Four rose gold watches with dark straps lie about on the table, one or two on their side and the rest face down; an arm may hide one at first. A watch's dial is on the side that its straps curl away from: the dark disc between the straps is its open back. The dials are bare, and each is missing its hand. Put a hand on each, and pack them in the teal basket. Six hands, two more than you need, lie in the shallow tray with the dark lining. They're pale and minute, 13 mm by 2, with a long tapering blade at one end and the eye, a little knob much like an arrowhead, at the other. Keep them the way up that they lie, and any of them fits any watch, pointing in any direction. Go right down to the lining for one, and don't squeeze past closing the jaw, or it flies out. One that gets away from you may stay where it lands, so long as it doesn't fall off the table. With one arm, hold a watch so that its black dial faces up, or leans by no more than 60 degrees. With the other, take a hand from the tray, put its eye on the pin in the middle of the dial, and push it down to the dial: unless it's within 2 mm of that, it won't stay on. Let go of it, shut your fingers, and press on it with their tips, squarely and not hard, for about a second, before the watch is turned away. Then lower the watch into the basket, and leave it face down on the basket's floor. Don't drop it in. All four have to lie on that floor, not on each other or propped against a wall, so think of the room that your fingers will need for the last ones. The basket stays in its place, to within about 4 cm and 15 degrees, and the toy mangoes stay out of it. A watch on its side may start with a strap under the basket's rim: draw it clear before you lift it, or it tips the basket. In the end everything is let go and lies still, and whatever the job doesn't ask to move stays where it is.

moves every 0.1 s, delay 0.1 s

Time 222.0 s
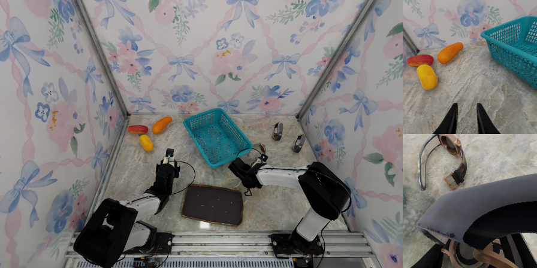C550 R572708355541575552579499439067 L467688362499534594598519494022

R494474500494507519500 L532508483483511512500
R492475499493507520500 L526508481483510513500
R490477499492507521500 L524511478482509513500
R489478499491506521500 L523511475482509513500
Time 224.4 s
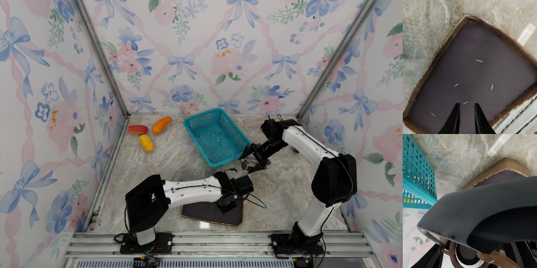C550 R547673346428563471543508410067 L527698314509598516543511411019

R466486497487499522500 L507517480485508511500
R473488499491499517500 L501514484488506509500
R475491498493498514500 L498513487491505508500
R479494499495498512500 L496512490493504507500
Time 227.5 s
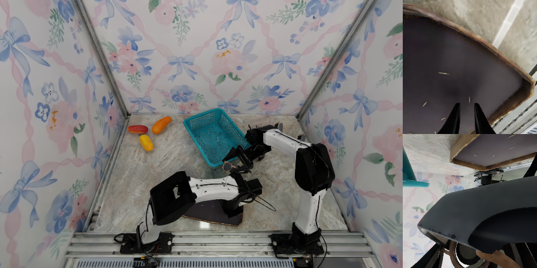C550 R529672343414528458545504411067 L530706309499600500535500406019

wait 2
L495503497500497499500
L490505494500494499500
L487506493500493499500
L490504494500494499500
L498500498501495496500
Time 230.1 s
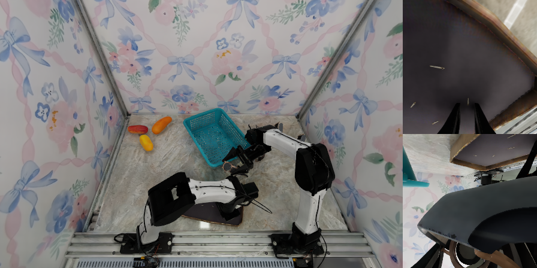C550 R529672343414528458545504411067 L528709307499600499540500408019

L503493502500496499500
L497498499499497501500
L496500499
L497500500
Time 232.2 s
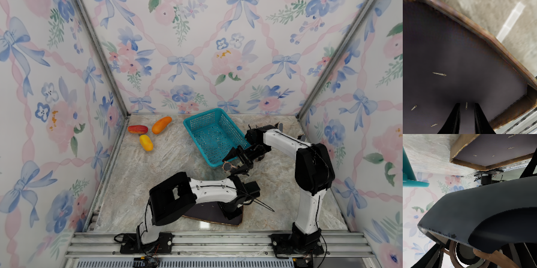C550 R529672343414528458545504411067 L530710307500600499543499410019

L498506499
L498505500
L499503500
L500503500
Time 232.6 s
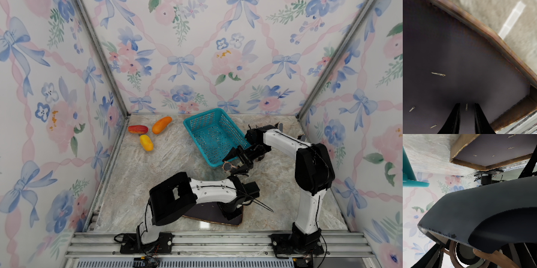C550 R529672343414528458545504411067 L529710307500600499543499410019

L499503500
R500500500 L499502500500500501495
R500499500 L498502500500500501495
L498502499500500501491
L499502499500500501492
L499502499500500501494
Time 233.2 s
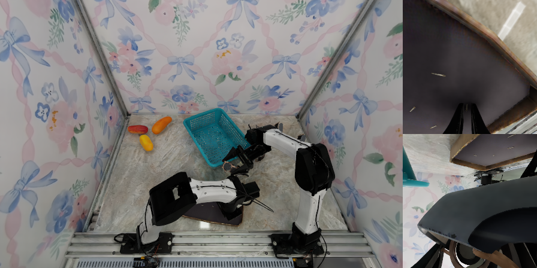C550 R529672343414528457545504411067 L529710307500600499543499410006

L499502500500500501495
L498502500
R500499500 L498501500
hold
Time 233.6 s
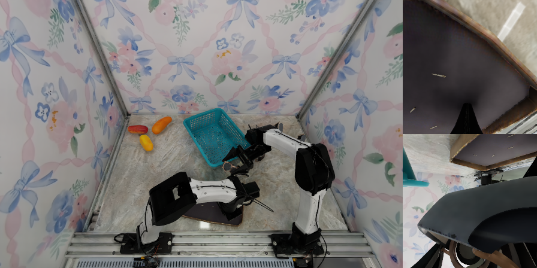C550 R529672343414528457545504411067 L529710307500600499543499410001

hold
R507495505500503498500 L499489499500500500505
R514490509499505496500 L499477500
R515486508498505495500 L495463501505504499500
R515482505499505494500 L493449502510507497500
R510485498499502495500 L497450504511507494500
R504487491500500496500 L496449506515509491500
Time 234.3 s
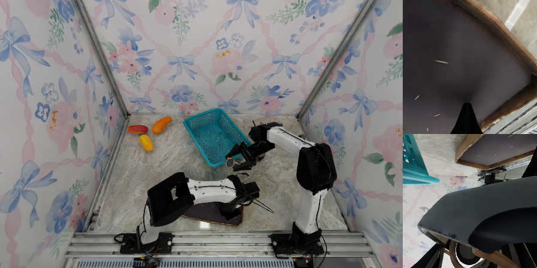C550 R533669346413529461540500409067 L527705307498600503540503408001

R500488489501498497500 L493455508518511491500
R495491485502497497500 L487457509521513491500
R492492482502495498500 L486456510522514490500
R487494477503493499500 L486451513523513487500
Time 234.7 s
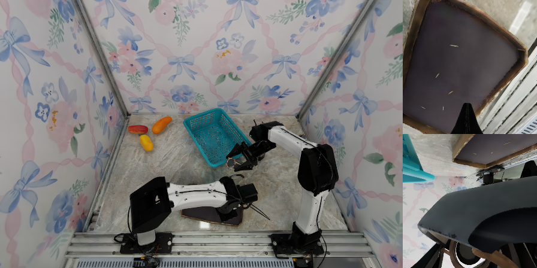C550 R532667344414530459542498409067 L522696306504599516530514406001

R486497475503492500500 L487448514524513486500
R484499473503491500500 L486447514525513485500
R484501472503491500500 L487448513525512485500
R483502472504490501500 L486449512525512486500
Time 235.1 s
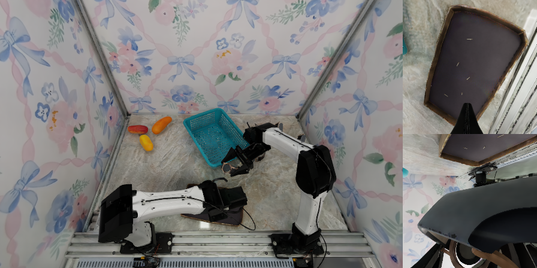C550 R526668337418530451551498414067 L515685308518592534521530407001

R483503472504490502500 L487450512525511486500
R482504473504490503500 L487450512525511486500
R484506475504491503500 L488451511523510486500
R488505482503493503500 L493458510519508488500
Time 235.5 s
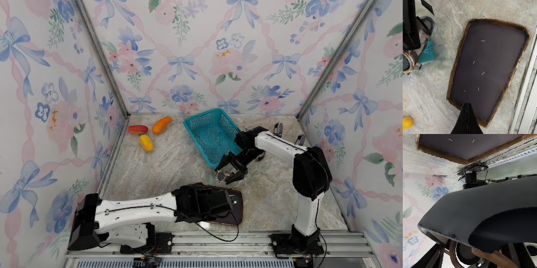C550 R520669328424530442560499420067 L509675310532582548514546412001

R489505485503494503500 L497465511516506489500
R489505488502495503500 L500472511514505491500
R489506488502495503500 L500474511513504491500
R489507489501495503500 L501473510512504490500
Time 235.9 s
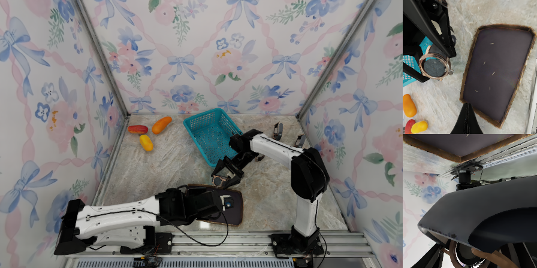C550 R517669324427530438565501424067 L507671311538575554509555417001

R492507493501497503500 L502473510510502490500
R493507495500498502500 L504477511508501490500
R493505495501498503500 L506480512507500491500
R492505493500497503500 L506483513507500491500
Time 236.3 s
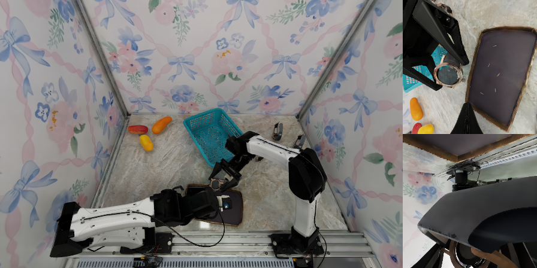C550 R515671322429530436567503426067 L507670313541572556508558419001

R491506493500497502500 L507483512506500491500
R492506494500498502500 L507483511506500491500
R494504497 L507480508505501491500
R496502499 L506480505504501491500
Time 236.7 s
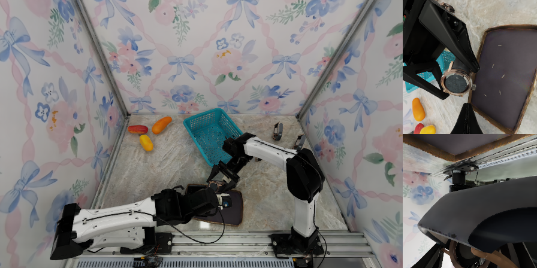C550 R514672320431530434570503428067 L508671315541570558508560421001

R498502500 L506480504503500491500
R498502499 L505480504503500492500
R498502499 L504481504503500492500
R498502499 L504482503503500493500
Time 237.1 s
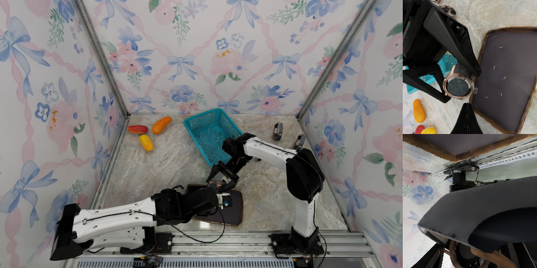C550 R513672320431530435569504428067 L508670315543569558509561421001

R499502499 L503485502502500494500
R499502498 L503490501501500496500
R500501499 L502493501
L502495501
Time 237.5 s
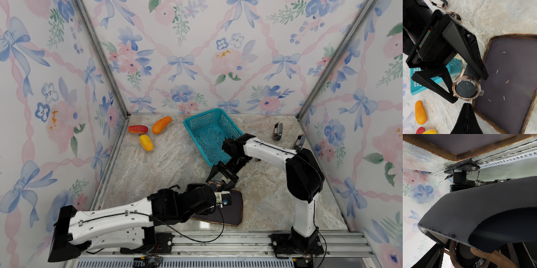C550 R513672320430529435569504428067 L509667316546566559512562422001

L501496500
L501497500
hold
hold
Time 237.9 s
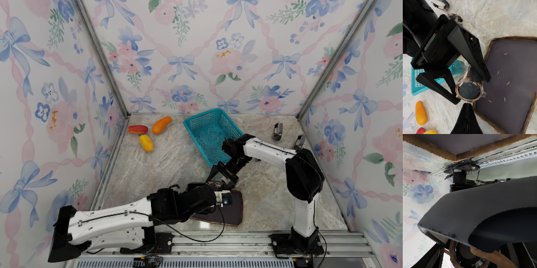C550 R513672320430529435569504428067 L509666316547565560513562422001

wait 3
L500502501499499502500
L501503502498498503500
L501504503497498505500
L500507503497497506500
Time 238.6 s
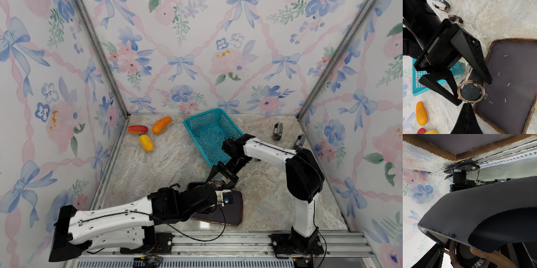C550 R513672320430529435569504428067 L510665317546566559513561422001

L498508503496496507500
L497509502496496507500
L497509503495496508500
L496509503495496508500
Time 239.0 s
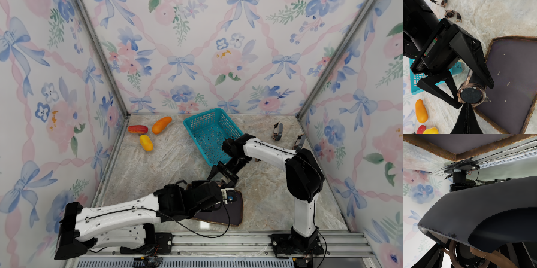C550 R513672320430529435569504428067 L511666318542570559512560421001

L496510503496497506500
L497512503497498505500
L497514503498498504500
L498514503499499504500
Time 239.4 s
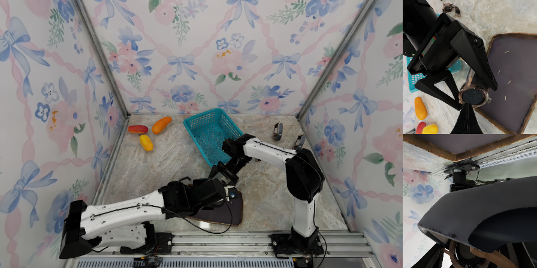C550 R513672319430529435569504428067 L511667319538572558512558420001

L499513503499499503500
L499512502
L499514502499500503500
L498514501499500503500
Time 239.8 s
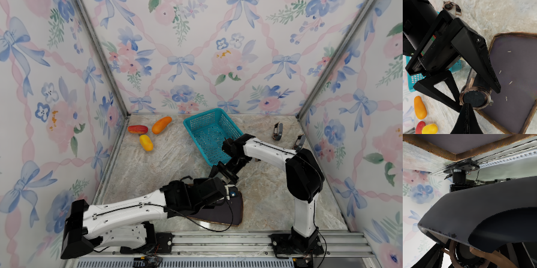C550 R513672319430529434569504428067 L512667320538572558512558420001

L497514500499500504500
L497514499499500504500
L497513499499500504500
L497513499499500504500
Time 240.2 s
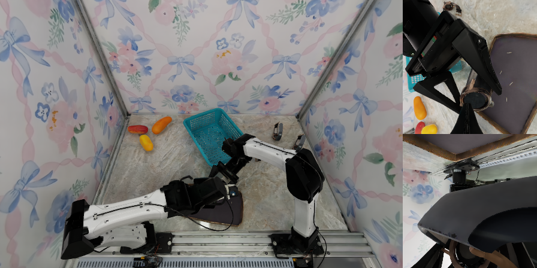C550 R513672319430529434569504428067 L512668320538572558513558420001

L497512499499500504500
L498507500
L498503500
L498501501
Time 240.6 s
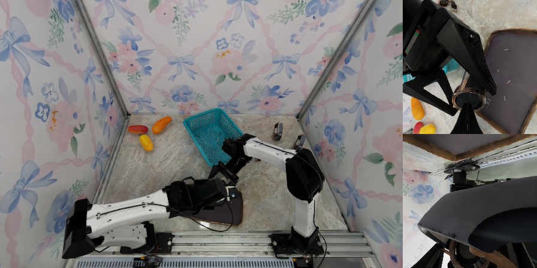C550 R513672320430529435569504428067 L512670320536574557511557419001

L498501501
L498501501
L498501501
L498501501
L498501501
L498501501
L498501501
L498501501
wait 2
L499502501
L499503501
L499504502
L500504503
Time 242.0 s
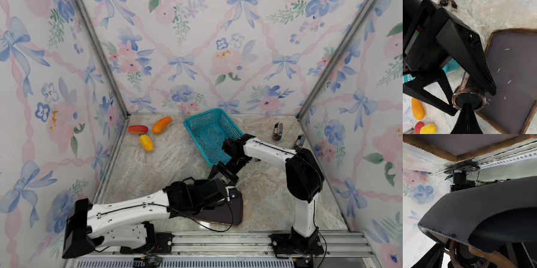C550 R513673320430529435569504428067 L512671320536574557511558419001

R499498499 L500505504
R500498499 L500506504
R500498499 L499506505
R500497499 L500505504
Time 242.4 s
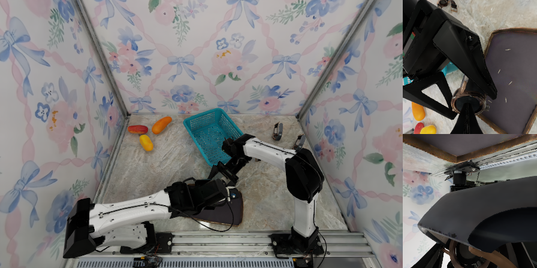C550 R513673320430530435569505428067 L512672320536573558510558419001

R500497499 L499505504
R500498499 L498505504
R500498499 L497505503
R500498499 L497505504
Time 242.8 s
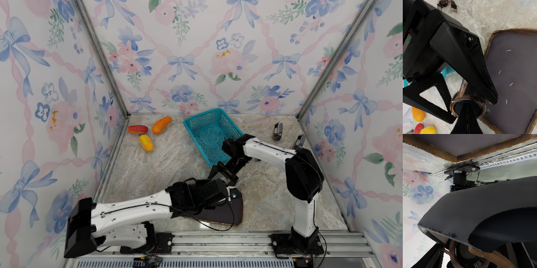C550 R513673320430530435569505428067 L513672321536573558510559420001

R500497499 L497505503
R500497499 L497505503
R499497498 L497504503
R499497498 L496505502
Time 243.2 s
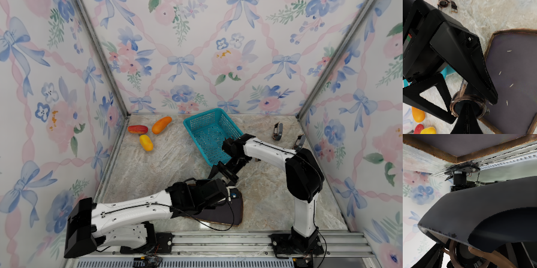C550 R513673320430530435569504428067 L513673321537573558510559420001

R499497498 L496504502
R499497498 L496504502
R499497499 L496504502
R499497498 L496504502
R499497498 L497505503
R499497499 L497505503
R499497499 L498506503
R500498499 L498506504
R500498499 L498506504
R500498499 L498506504
R500498499 L498506504
R500497499 L498506504
R500498499 L498506504
R500498499 L498506504
R500498499 L498506504
R500498499 L498506504
R500498499 L499503502498499501514
R500497499 L500501499498499501512
R499497499 L499501499498499501508
R499497499 L500502498497500501500
